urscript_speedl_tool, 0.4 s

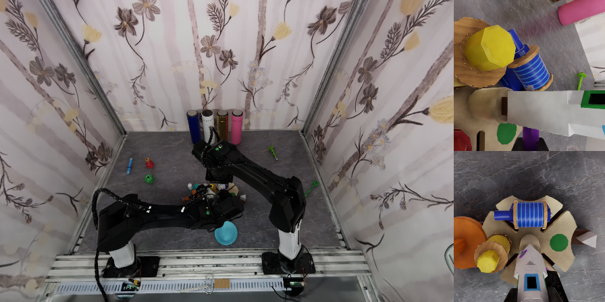R -20 692 423, 5 97 26, 99 -2 -10, 22. L -2 760 395, 17 54 83, 49 -77 40, 10. Camera 877, 0 77 64, 100 0 0

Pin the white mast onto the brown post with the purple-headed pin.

speedl(in_tool([-0.001, 0.001, -0.003, -0.02, -0.02, -0.01]), a=5) # right
rq_move(164) # right
speedl(in_tool([-0.047, 0.003, -0.019, 0.00, -0.20, -0.02]), a=5) # left
rq_move(192) # left
